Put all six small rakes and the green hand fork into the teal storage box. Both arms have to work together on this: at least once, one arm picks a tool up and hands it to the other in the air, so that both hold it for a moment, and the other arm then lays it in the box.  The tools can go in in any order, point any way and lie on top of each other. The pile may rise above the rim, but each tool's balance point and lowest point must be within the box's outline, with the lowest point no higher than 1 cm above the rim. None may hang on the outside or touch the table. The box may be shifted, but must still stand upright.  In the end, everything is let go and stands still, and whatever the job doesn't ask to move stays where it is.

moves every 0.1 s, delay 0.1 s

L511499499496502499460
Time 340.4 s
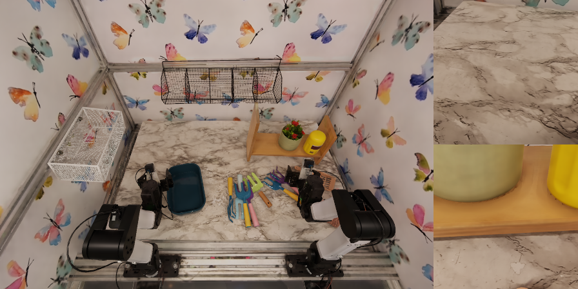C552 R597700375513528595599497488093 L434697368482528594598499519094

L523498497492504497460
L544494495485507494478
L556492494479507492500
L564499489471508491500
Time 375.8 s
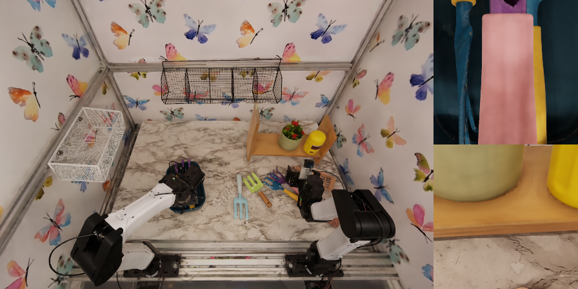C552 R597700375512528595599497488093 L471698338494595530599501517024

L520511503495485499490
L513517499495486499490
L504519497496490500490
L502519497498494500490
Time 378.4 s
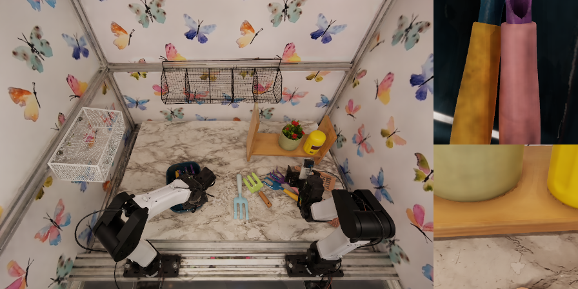C552 R597700375512528595599497488093 L477711339492597525595500532036

hold
L501485499
L501472498
L511448501500501499516
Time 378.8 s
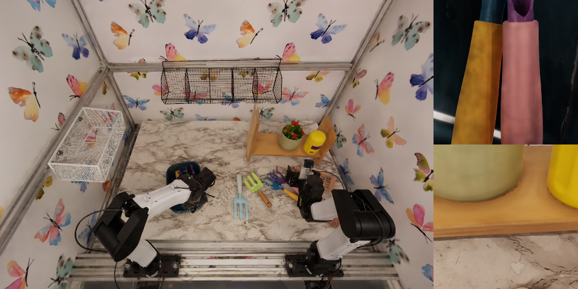C552 R597700375512528595599497488093 L477710339491597524595501531036

L521428505501501498516
L545441512500507499508
L559466514497512501500
L568494517494515504500
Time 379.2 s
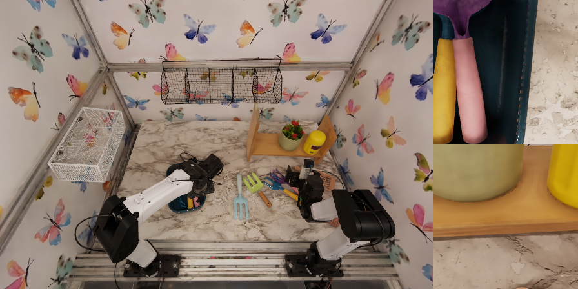C552 R597700375512528595599497488093 L491690345498596529597495523051

L571504520494516504500
L573500523496516502500
L575495525498516500500
L562495520498514500500
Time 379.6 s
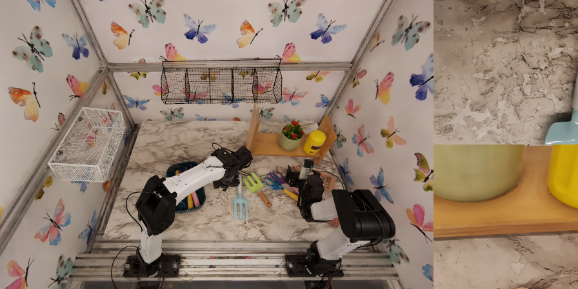C552 R597700375512528595599497488093 L517692354500597526600498507051

L547498513497512502500
L521499503496508503500
L506499497497505503500
L497499494497502503500
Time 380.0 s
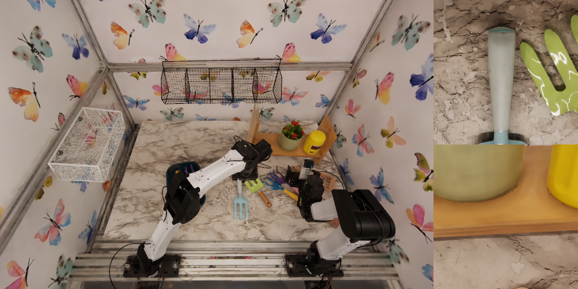C552 R597700375512528595599497488093 L529692358502597524600499498051

L498498496
L500498497
L502498499
L503497499
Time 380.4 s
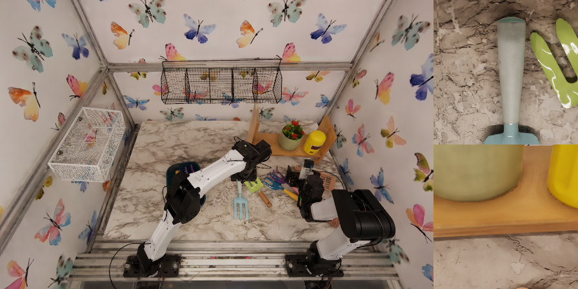C552 R597700375512528595599497488093 L528692357500597523600500497051

L503498500
hold
L500503500
L500503500
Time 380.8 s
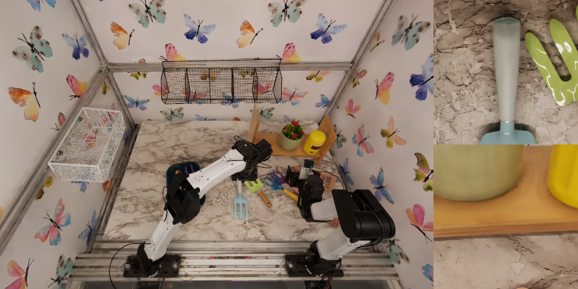C552 R597700375512528595599497488093 L529691357501597523600500497051

hold
hold
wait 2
L499511501
L498523501
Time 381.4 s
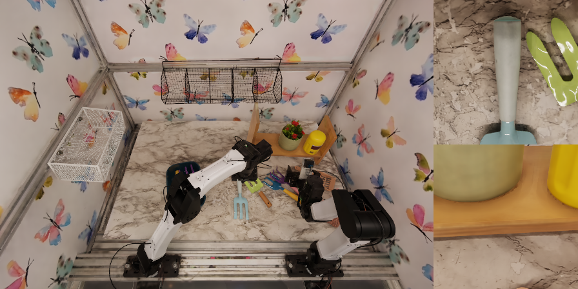C552 R597700375512528595599497488093 L529691357500597523600500497051

L496543502
L497550506502498498500
L502545511504498495500
L507537515505499493500
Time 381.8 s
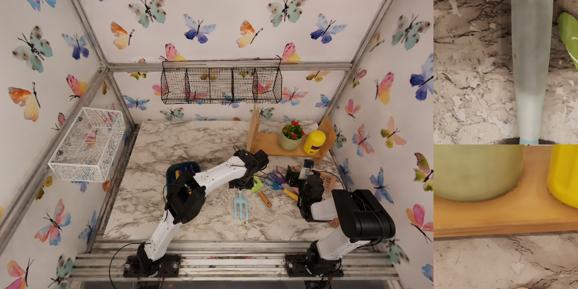C552 R597700375512528595599497488093 L525709354494598518600506496051

L509528517506499493500
L506526516504498495500
L503525513503498497500
L500522511502498498500
